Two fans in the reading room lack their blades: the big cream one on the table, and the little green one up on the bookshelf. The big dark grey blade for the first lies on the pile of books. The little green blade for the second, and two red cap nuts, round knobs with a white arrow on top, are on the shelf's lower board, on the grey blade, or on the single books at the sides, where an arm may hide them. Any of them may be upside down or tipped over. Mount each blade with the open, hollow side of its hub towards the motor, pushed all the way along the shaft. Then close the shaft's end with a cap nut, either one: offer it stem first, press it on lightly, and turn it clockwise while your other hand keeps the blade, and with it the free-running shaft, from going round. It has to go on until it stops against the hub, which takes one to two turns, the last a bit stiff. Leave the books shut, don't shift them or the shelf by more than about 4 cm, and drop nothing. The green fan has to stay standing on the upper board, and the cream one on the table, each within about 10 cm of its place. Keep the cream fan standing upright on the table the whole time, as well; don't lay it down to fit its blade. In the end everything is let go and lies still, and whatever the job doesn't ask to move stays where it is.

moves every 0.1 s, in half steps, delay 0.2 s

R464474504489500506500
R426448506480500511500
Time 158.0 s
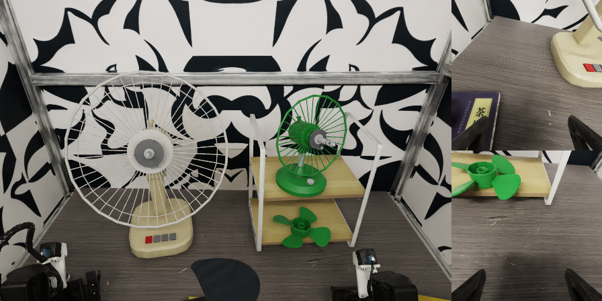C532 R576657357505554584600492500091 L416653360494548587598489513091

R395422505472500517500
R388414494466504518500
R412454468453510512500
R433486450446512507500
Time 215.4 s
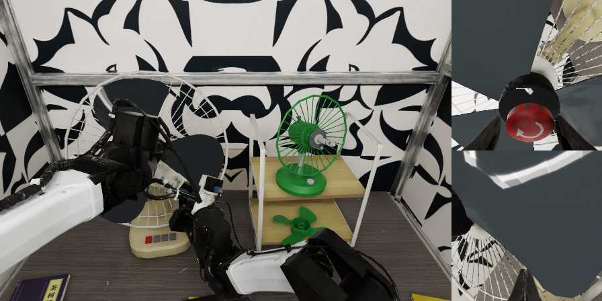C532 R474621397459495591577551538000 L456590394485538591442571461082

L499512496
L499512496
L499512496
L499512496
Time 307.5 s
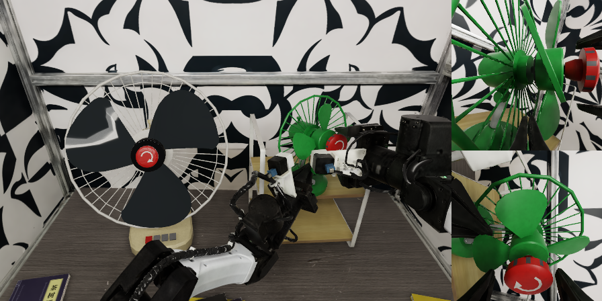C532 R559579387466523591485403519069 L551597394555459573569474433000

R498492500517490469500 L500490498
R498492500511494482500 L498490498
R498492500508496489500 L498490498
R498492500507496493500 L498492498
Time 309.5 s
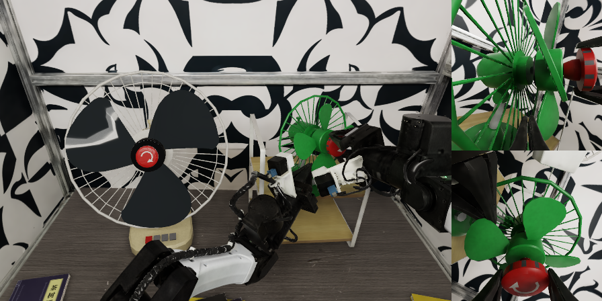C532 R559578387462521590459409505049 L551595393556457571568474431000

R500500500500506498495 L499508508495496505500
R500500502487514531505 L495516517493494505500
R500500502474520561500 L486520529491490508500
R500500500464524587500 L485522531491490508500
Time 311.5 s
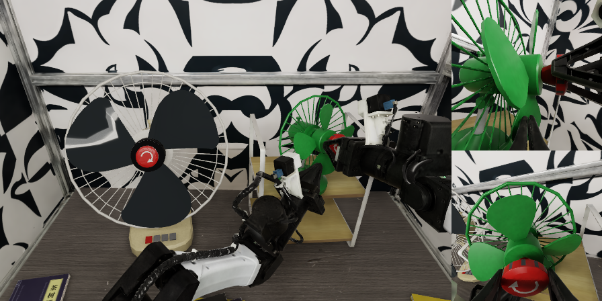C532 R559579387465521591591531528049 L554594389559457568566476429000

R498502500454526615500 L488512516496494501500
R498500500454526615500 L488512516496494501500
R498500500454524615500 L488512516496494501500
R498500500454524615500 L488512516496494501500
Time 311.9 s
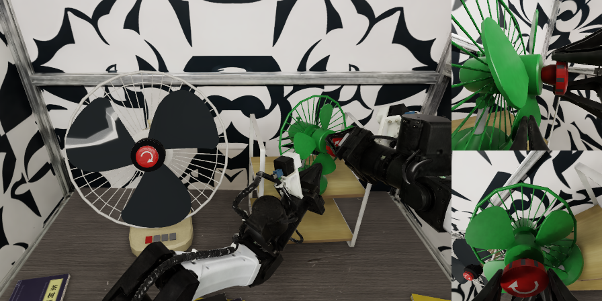C532 R559579388465522591557582502049 L554594389559457569566476429000

R498500500456524615500 L488512516496494501500
R498500500456524613500 L488512516496494501500
R498500500456524615500 L488512516496494501500
R498500500460522602500 L488512516496494501500
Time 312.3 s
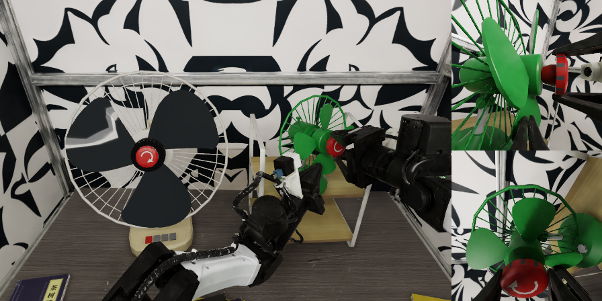C532 R559579388465522591513597481049 L554594389559457569566476429000

R498500500464520589500 L488512516496494501500
R498500500478514560500 L488512516496494501500
R500498500486510537500 L488512514496494501500
R500498500493506519500 L488512514496494501500
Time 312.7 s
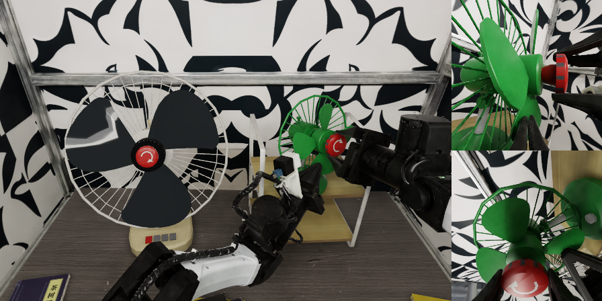C532 R559579388464522591465587465049 L554594390558457569566476429000

R500498500497504509500 L490512514496494501500
L490512514496494501500
L490512514496494501500
L490512514496494501500
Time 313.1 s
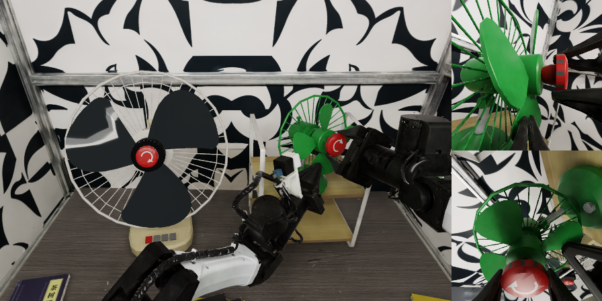C532 R559579388464522591460584464049 L554594390558457569566476429000

L490512514496494501500
R498498500500500498521 L488512514496494501500
R494496499502500500521 L490512514496494501500
R496496499503498493514 L490512514496494501500
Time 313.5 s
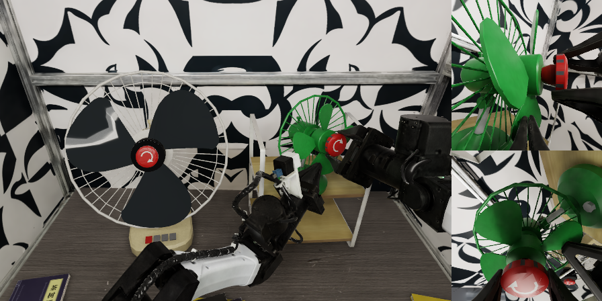C532 R558579387464522591459584464062 L554594390558457569566476429000

R502498500504498487500 L490512514496494501500
R508500501519492446500 L490512514496494501500
R508500501537484405500 L490512514496494501500
R508500501550476374500 L490512514496494501500
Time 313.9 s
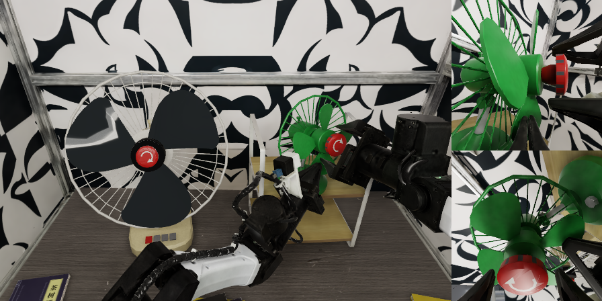C532 R557579387463521591464587465069 L554594390558457569566476429000

R508500501555472357500 L490512514496494501500
R508500501558470348500 L490512514496494501500
R508502501559470344500 L488512514496494501500
R508502501561470342500 L490512514
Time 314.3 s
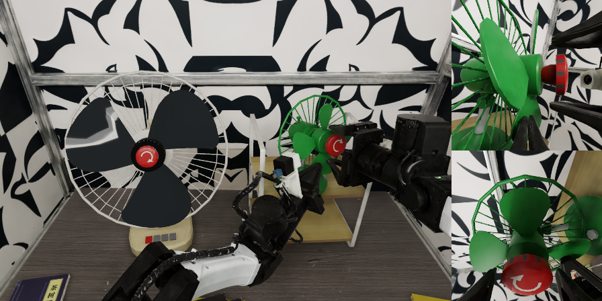C532 R557578387463521591524596487069 L554594390558457569566476429000

R508502501561470342500 L490512514
R510502500561470342500 L490512514
R510502500561470342500 L490512514
R510502500561470342500 L490512514
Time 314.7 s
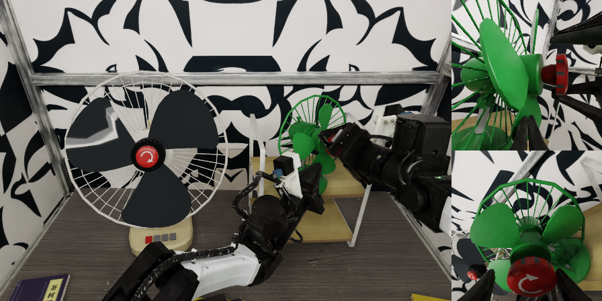C532 R557578387463521591581555520069 L554594390558457569566476429000

R510500500561470342500 L490512514
R510500500561470342500 L490512514
R510500500561470342500 L490512514
R510500500561470344500 L490512514
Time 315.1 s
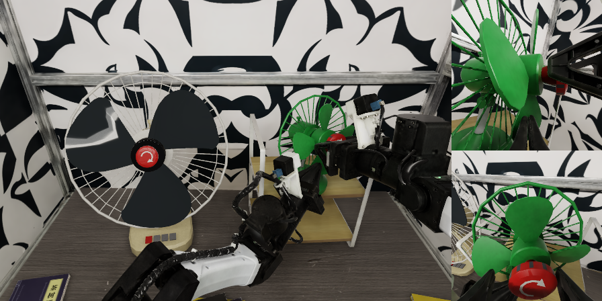C532 R557578387463521591589480541069 L554594390558457569566476429000

R510500500561470344500 L490512514
R508500501559470344500 L490512514
R510500500559470344500 L490512514
R510500500559470344500 L490512514
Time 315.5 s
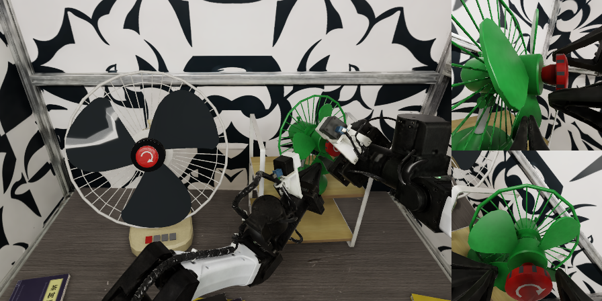C532 R557578387463520591542417536069 L554594390558457569566476429000

R510500500559470344500 L490512514
R510502500542480388500 L490512514
R510502500527488429500 L490512514
R510502500512496464500 L490512514
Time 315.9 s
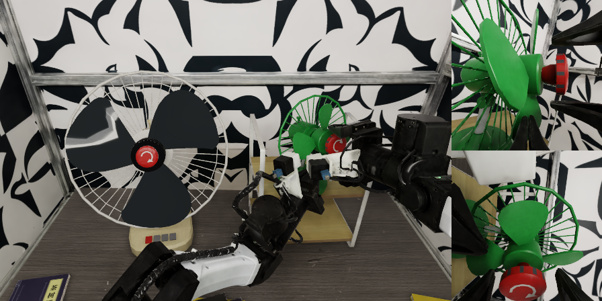C532 R557578387463520591473404510069 L554594390558457569566476429000

R508502501505498479500 L490512514
R508502501502500488500 L490512514
R508502501499502492500 L490512514
R508502501 L490512514
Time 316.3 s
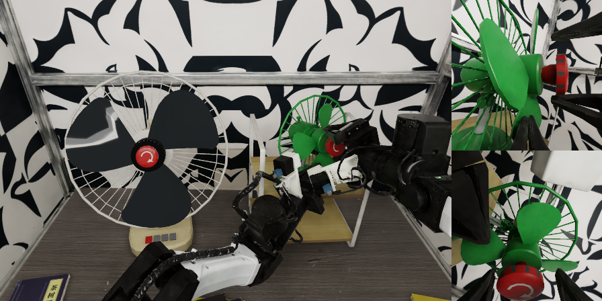C532 R557578387463520591459409503069 L554594390558457569566476429000

R508502501 L490512514
R506506499 L490512514
R504510499 L490512514
R502510500 L490512512
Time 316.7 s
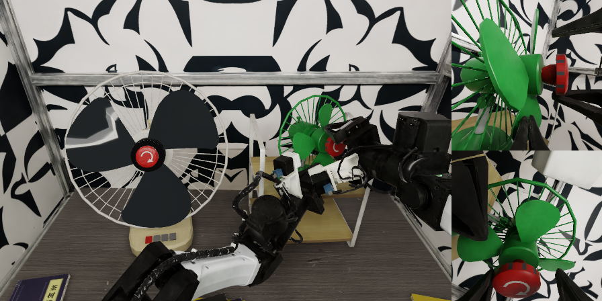C532 R557577388464520591457410503069 L554594390558457569566476429000

R502506500 L490512514
L490512514
L490512514
L490512512
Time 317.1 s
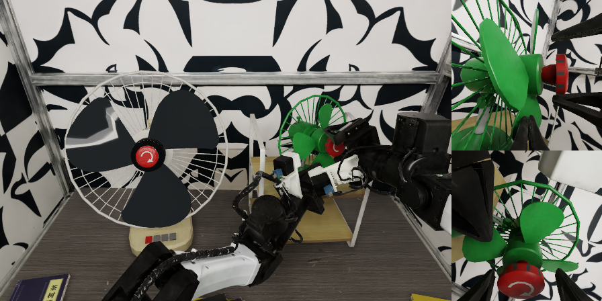C532 R557578387464522591457410505069 L554594390558457569566476429000

L490512512
R504500501 L490512514
R511502502 L490512514
R509502503 L490512514
R507502503 L490510512
L490512514
L490512514
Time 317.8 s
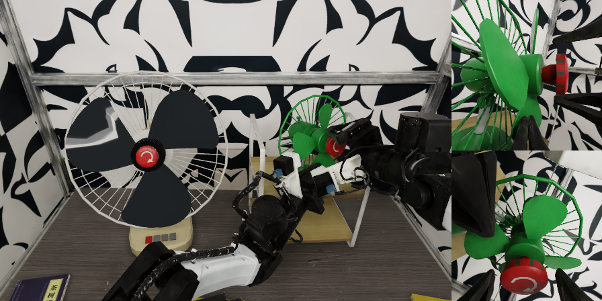C532 R559578388465522591457410505069 L554594390558457569566476429000

L490512512
L490512512
L490512514
L490510514
L490512512
L490512514
L490512514
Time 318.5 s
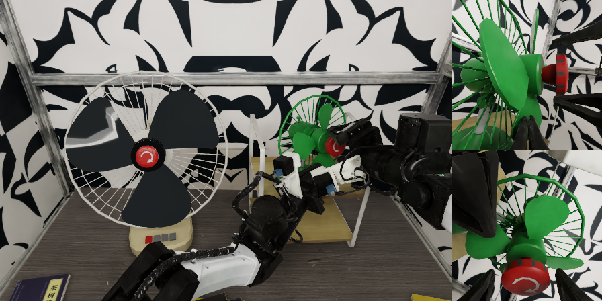C532 R559579388465522591457410506069 L554594390558457569566476429000

R498498498503492504474 L490512512
R500498498505488503474 L490512514
R500498500505490503485 L490512512
R498498500504494501495 L490512512
R498498500502502500495 L490510512
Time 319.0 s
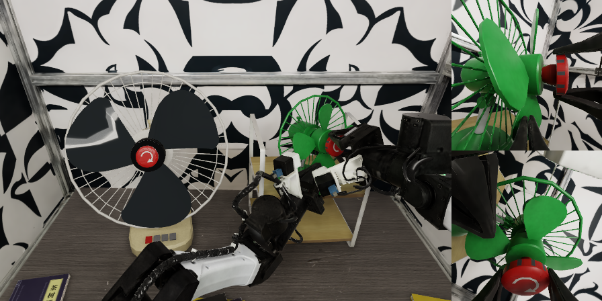C532 R559578388461522590458409504049 L554594390558457569566476429000

R498498498502508498495 L490512512
R498498500484518539505 L490512512
R502498500465526583500 L490512512
R502498500451532620500 L490512512
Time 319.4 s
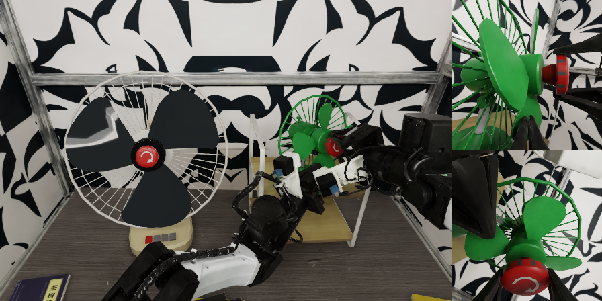C532 R559579388461522590461408505049 L554594390558457569566476429000

R500498500444534637500 L490512512
R500498500441536648500 L490512512
R500498500440538652500 L490512512
R500496500438538654500 L492512511
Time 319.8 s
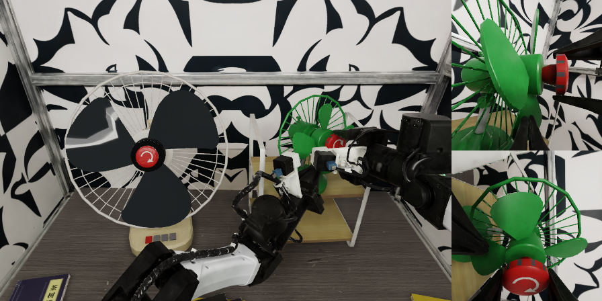C532 R559579388462522590520407531049 L554594390558457569566476429000

R500496500439538656500 L492512511
R500496500443534645500 L492510511
R500496502447532634500 L490510512
R500500500500500500500 L492512511
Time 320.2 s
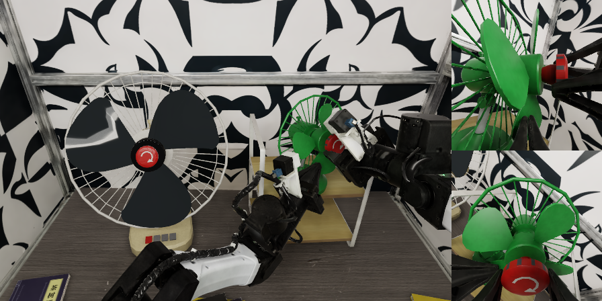C532 R559579388463522590578455543049 L554594390558457569566476429000

R500500500500500500500 L494514511
R498500498504496489500 L495516509
L495514507
R498500498 L495512507
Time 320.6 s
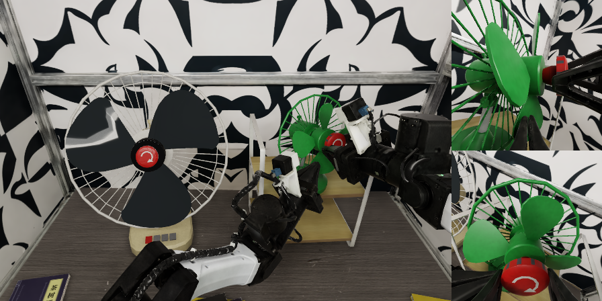C532 R559579389463521590585468542049 L553593390557457570567475430000

R498500498485506533500 L495512507
R498500498474514563500 L495514507
R496500499462518589500 L495514507
R495500497456522605500 L497516507
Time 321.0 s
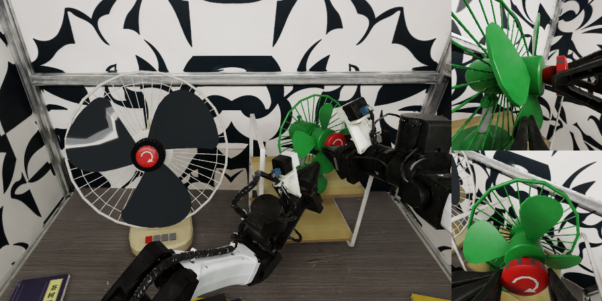C532 R559579389463521591588477541049 L553593390557456570567475430000

R495500495452522613500 L503520506
R495502493451522618500 L507526507493500505500
R492504491449520618500 L511536508491502508500
R492504491449520618500 L516548510490502512500
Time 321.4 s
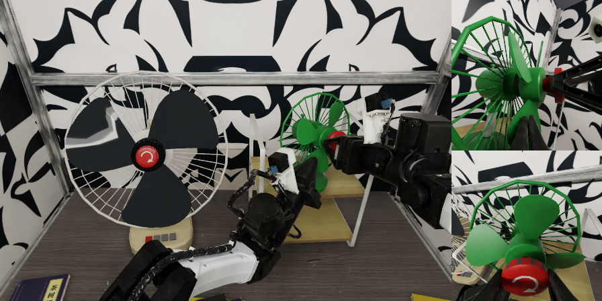C532 R560578390465520592592528528049 L550589390554452569567475430000

R492504491449520618500 L520560511488502514500
R500500500500500500500 L526570510487504516500
R500500500500500500500 L534584511483506519500
R498500498504498489500 L538590510481506521500
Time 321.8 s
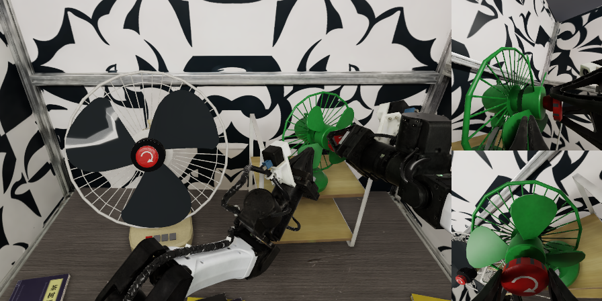C532 R561578390467520592572569511049 L547583390550447568567474430000

L532586509485506519500
L532584509485506519500
R498500498487506533500 L532586509485506519500
R498500498476512565500 L532586509485506519500
R500500498467516593500 L534586509483506519500
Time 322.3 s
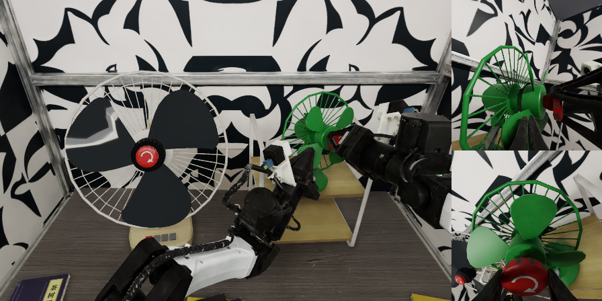C532 R561578390467520592575565513049 L548584390551448568567474430000

R500500498461520608500 L538592510481506521500
R498502498456520615500 L546606511478506524500
R494502499457520619500 L555622511476508526500
R496502499455520621500 L561638514473510531500
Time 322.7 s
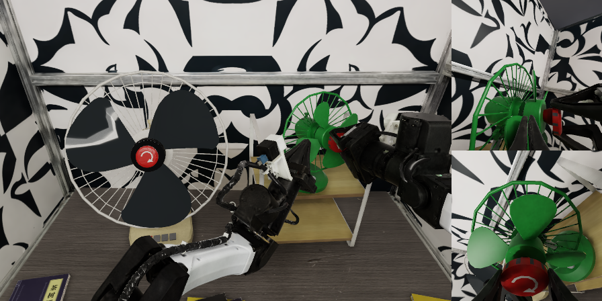C532 R561578390468520593542591495049 L544577390547442567567474430000

R500500500500500500500 L563644514473510533500
R500500500500500500500 L565642512473510531500
R506500501504500487500 L556630507478510526500
R512498502 L543608505483508521500
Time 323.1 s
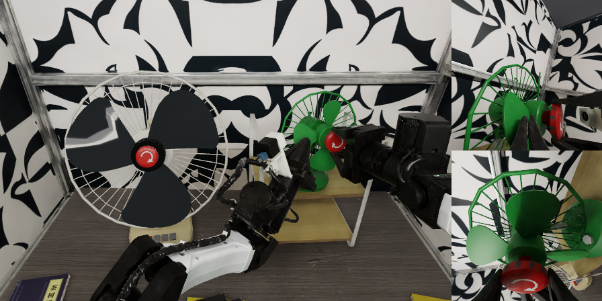C532 R558578390464519591514598485050 L547581391550447569568474431000

R523496504503510495500 L528572499490506512500
R527494506503512493500 L516512489
R527494506503512495500 L511504490
R527494506503512495500 L511504490
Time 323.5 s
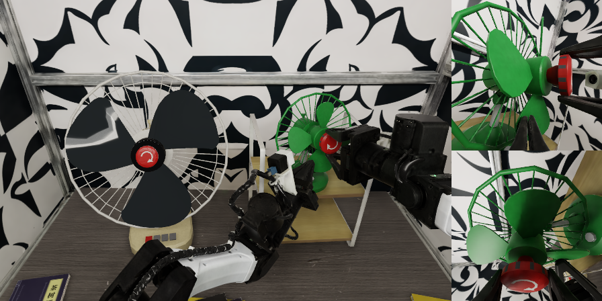C532 R557579390461520590513598484049 L550594393555457572569475432000

R525494506490518526500 L511504490
R525494506477522559500 L511504490
R523496504467526584500 L511504490
R516498501462526600500 L511504492
R506500499470518578500 L511504492
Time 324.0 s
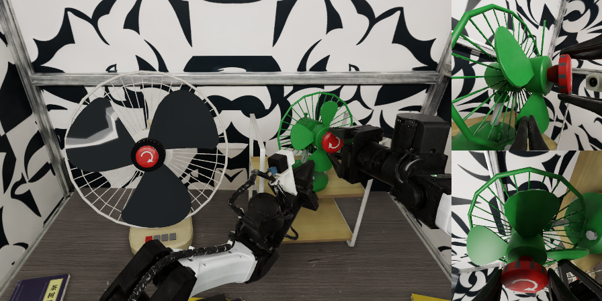C532 R559578391464519592495597478049 L551594393555457571569475432000

R497502496478510552500 L511508494
R493502495487502531500 L513512496
R500500500500500500500 L513514496497504505500
R500500500500500500500 L513516496495504505500
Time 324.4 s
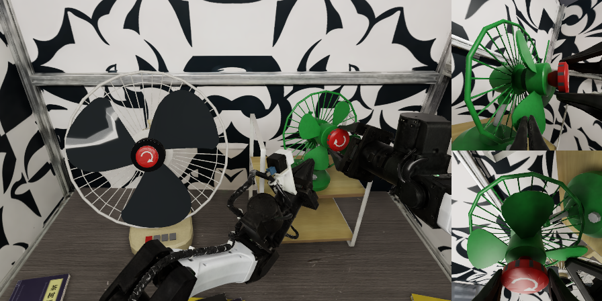C532 R561578391468518593467590471049 L550592392554455571568475431000

L513516496495504505500
L513516496495502505500
L513514496497502505500
R496500501500500498500 L504522485497502505500
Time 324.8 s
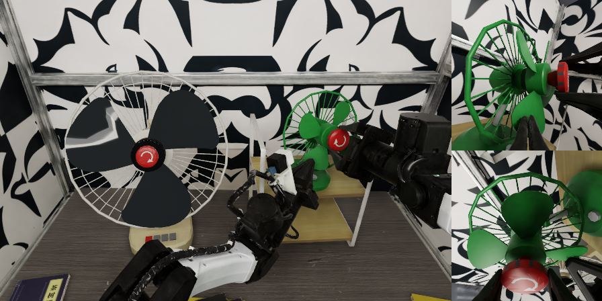C532 R561578391468518593467590471049 L550592392555455571568475431000

R494500499501498494500 L496528474497502505500
R492502499503498491500 L486532464497502505500
R489502498504498487500 L475508460
R492502499506500485500 L468428444517504483500
R496496503508502487500 L478364443530506471500
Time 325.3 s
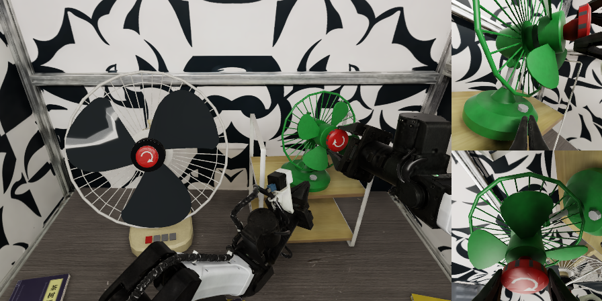C532 R560579391466519592469590469049 L549616392559474577573475436000

R498496502506502489500 L485332448535508466500
R498496502507502491500 L492302451540508461500
R496496503507502491500 L492298453542510461500
R496496503507502491500 L494302452540510461500
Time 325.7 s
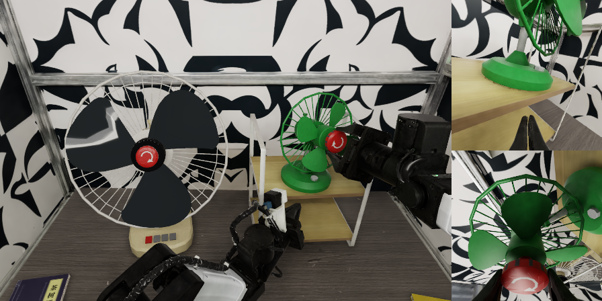C532 R560579391466519592471591470049 L547624391558481579575475439000

R498496502505502493500 L494306452540510461500
R498496502503502495500 L494318454539508463500
L491344461535508468500
R496496501504500497500 L487390460526506475500
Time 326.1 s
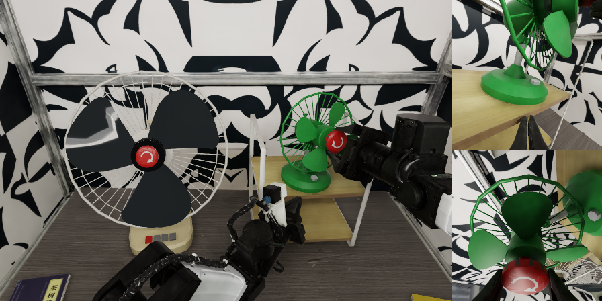C532 R560579391467520593474592471049 L546614390557473578573475437000

R496498501503500495500 L488436462519506483500
R496498501 L489472471513502490500
R494498501503498495500 L488502478507502495500
R494498499 L489516482
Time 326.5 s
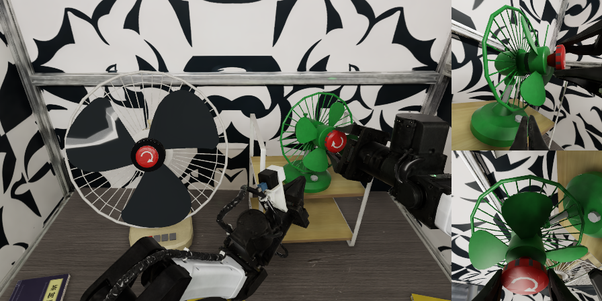C532 R560579391468520593476593472049 L545599385556459572569474432000

R492498499503498495500 L487518480
R492498499503498495500 L486510478
R492498499503498495500 L486502476
R492498499 L488496478505500495500
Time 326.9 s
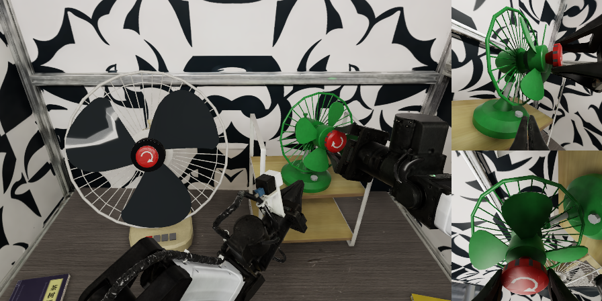C532 R560579391469520593478594473049 L543603384556461573569475433000

R492498499 L491494481505500495500
R492498499 L494496487
R492498499 L492500489
R492498499 L492502491
